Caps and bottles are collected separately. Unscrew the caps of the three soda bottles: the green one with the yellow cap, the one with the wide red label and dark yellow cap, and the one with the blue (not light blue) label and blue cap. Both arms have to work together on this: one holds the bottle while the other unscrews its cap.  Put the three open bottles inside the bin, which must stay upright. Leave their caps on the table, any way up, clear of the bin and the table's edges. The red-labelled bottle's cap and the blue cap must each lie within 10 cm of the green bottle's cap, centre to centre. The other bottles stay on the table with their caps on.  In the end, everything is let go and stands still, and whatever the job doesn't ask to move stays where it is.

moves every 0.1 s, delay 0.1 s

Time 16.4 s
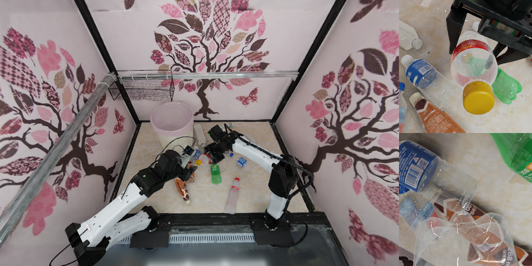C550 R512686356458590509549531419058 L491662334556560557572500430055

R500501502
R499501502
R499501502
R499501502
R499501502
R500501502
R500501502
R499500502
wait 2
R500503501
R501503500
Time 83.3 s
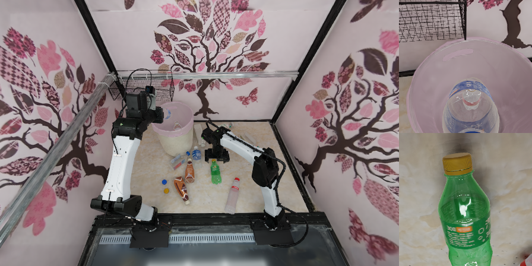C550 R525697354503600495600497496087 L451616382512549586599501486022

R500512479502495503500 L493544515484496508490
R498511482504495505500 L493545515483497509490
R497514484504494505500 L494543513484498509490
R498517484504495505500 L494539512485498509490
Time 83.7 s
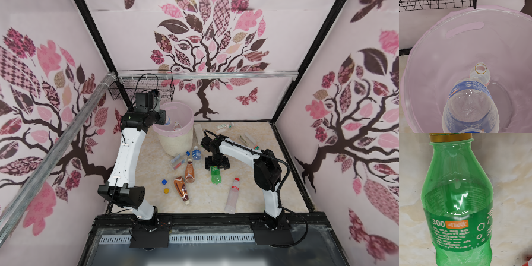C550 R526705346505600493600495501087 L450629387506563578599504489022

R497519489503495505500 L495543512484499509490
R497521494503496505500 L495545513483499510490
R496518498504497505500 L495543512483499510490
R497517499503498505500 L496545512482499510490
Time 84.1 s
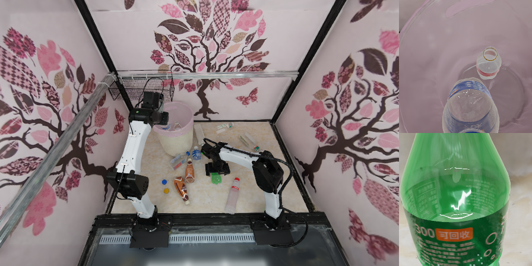C550 R526713341505600493600495504087 L449641393500573568599509489022

R497518499503498504500 L496546511482500510490
R498516500502498504500 L496543509483500509490
R498514500502498503500 L499545508483501509490
R499512499 L502545509483502508490
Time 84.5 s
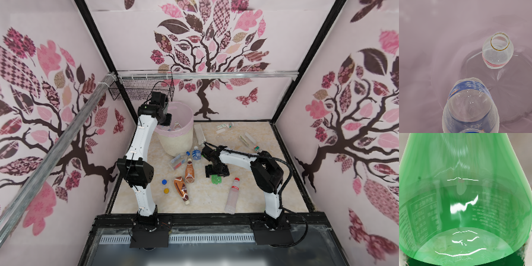C550 R526718341503600496600497505087 L449653399495582557598514488022

R500511498 L504542507484502507490
R501510497 L505545507485502504490
R502508496 L504547505485501502490
R503507496 L504542503487501501490
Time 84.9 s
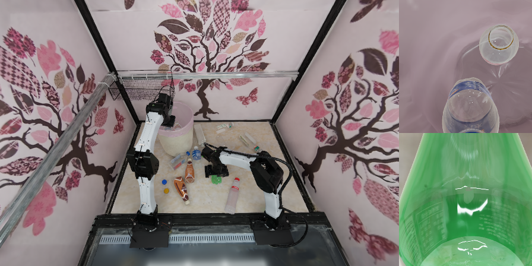C550 R525719342501600498600499505087 L451665404493588547597516484022

R504507495 L503539505489500497490
R504507495 L501535504491499494490
R504507495 L500531505492499493490
R503506496 L499524504494498494490
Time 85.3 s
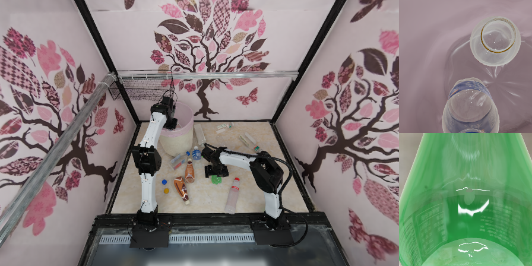C550 R525720342501600497600499505087 L452675407496592540598512482022

R501503498499499500462 L496522504495497495490
R500501499499499500462 L495520503496497496490
R500501499499499500479 L495519502496497496490
R500501499499500500492 L495521502495497497490
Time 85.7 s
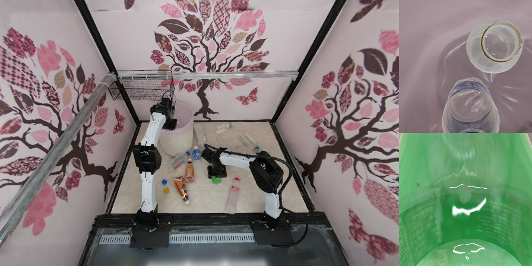C550 R526721341502600497600499506058 L452679409500592538598507482022

R500501499499500500492 L495524500494497497490
R500501499499500500492 L495526497493497499490
L494523495494498500490
L494521493494498500490
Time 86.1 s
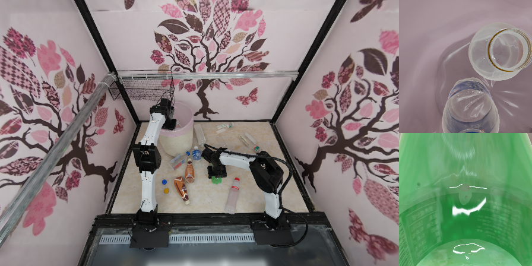C550 R526721341502600497600499506058 L451681411502593538599505484022

L494519492494498500490
L495513493495498500490
L496510494496498500490
L496509494496498500490
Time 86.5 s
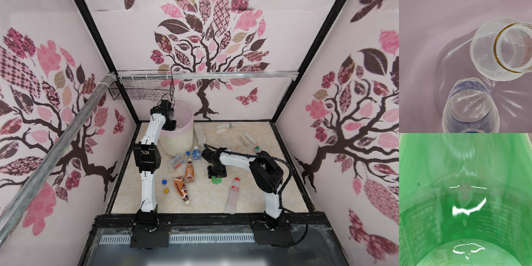C550 R526721341502600497600498506058 L451684410501593536599505484022

L496509493496498500490
L496509493495498500490
L496509494496499500490
L497507494496499500490
L498507494496499501490
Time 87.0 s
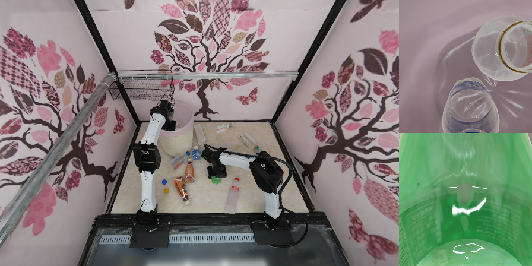C550 R526721341502600497600498507057 L450685410501594535599504485022

L499505495497500501490
L499505495497500501490
L499505495497500501490
L499505495497500501490
L499505495497500501490
L500505495497500501490
L500505495
L500504497
R500495500 L500504497498500500518
R500489500 L500504497498500500518
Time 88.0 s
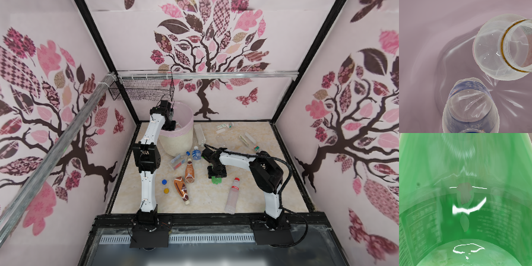C550 R526721341502600497600498507057 L450685410501594535599504485024

R500474500 L501503498499500500514
R499460501 L501502500
R498462503 L502496506503501499500
R498454504503499503490 L502488508505501499500
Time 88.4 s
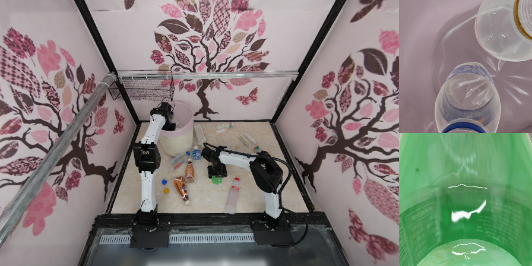C550 R526717340503600493600497507057 L449689406500596528599505485039

R499447503503498503490 L502485506505501499500
R499448504504497504490 L502485505504501500500
R497449506505493507490 L505477507507501500500
R499453505504489508490 L508469509510502500500
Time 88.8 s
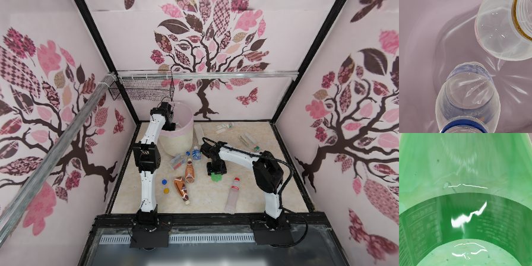C550 R524709341503600492600498510057 L449687406500596528599505485039

R498461507503483510490 L512459510515502499500
R496467510504479513490 L517449510519503498500
R497472508504483511490 L515450509518502498500
R495473508505483512490 L513439505521502496500
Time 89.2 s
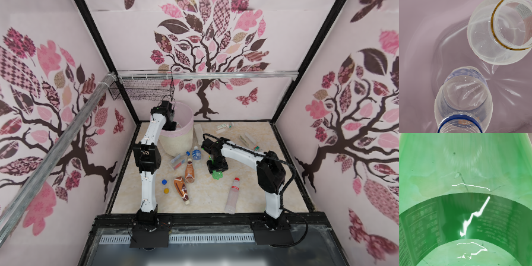C550 R525704342499599490597503524057 L452684407501595533599505484039

R494473508506482513490 L510434501522501495500
R493473510507483513490 L508438499521501495500
R493472511507483514490 L508435495522501495500
R492473511508483514490 L508435492523501495500
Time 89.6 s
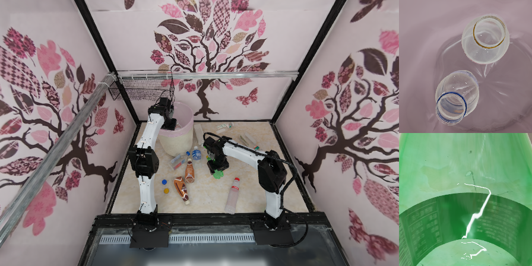C550 R525704342495599487592510539057 L453672405503590543599505484039

R491473511509483514490 L508436488522501495500
R490473512509482515490 L508434486524502494500
R490472512510482515490 L508433485524502494500
R491473512510482515490 L507434483524502494500
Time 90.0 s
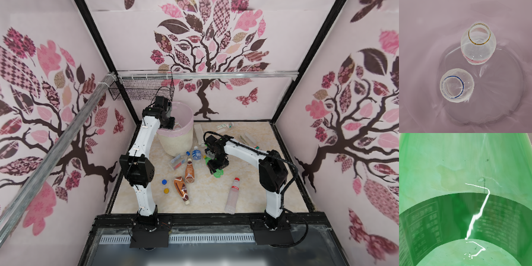C550 R524703343489598485583517553057 L454660398505584554599504484039

R492473511509487513490 L507445491521502495500
R492473510509487513490 L508447490521503495500
R492473510510487513490 L508447488521503496500
R491473511510485514490 L509443482522504496500
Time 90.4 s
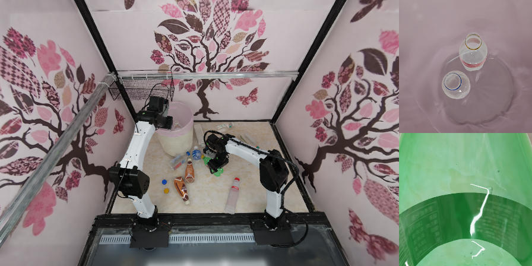C550 R523702345484597485573522564057 L454650392508577564599503484039

R492473510510488513490 L509444487521504496500
R492473510510486514490 L510444482523506497506
R491473511511484515490 L512447479523508499506
R491473510511485515490 L512455479520509500500
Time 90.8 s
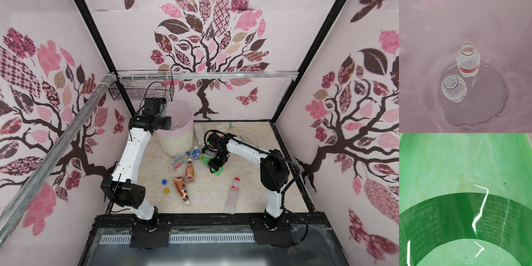C550 R522701346479596484562526574057 L455641385511569571598503482043

R491473510512483516490 L517460476520512503507
R491473510513480517490 L521470472518515506507
R492474508512483515490 L519479478515514506505
R493475508512483514490 L519484479514515507500
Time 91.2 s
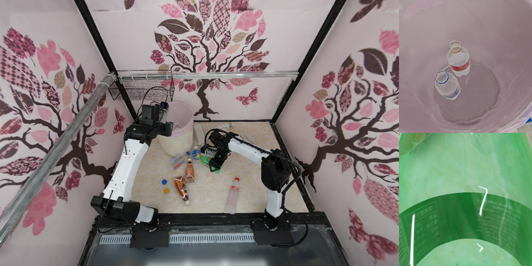C550 R521700348472595485547527584057 L459638375516564575596508472051

R493476507512483514490 L520489480514516507500
R493476507512484514490 L521492480513516507500
R493476507513483515490 L524492478513518507500
R493475507514482515490 L524490478515519507500
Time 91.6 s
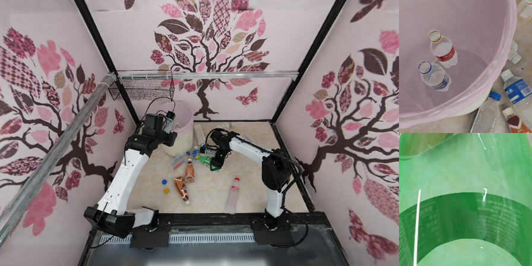C550 R520699350467593485531526592057 L464643367522566572590515459052

R493475507513484514490 L522490481514517506500
R492474508514483515490 L523492480514519507500
R492474508515482516490 L524492480515520507500
R493475507514485515490 L521491485515517505500
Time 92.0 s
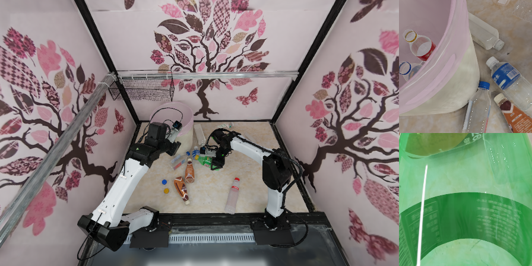C550 R519699351461591485513522597057 L470648358528566569580524445052

R493474506515483515490 L522492483515519506500
R492473507516482516490 L524493483516521506500
R493473506514485514490 L521491487515518504500
R493473507515484515490 L522493485515519504500
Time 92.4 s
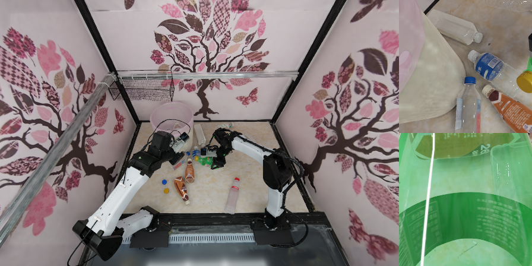C550 R518698352455588485496514599057 L476654350535567565566532432052

R492472507516482516490 L524493483516521504500
R493473505515486514490 L522491487515518502500
R493474505515485514490 L521491486515518502500
R493474504515486514490 L521490489516517501500
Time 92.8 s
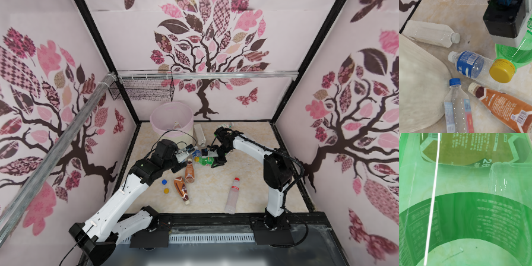C550 R517697354450585486480505598057 L481659343541568561550540423052

R493473505515486514490 L523492487515518501500
R493472505515487514490 L520491489514516500500
R493472505514487513490 L517487493514514499500
R493472504513489512490 L516486495513512498500
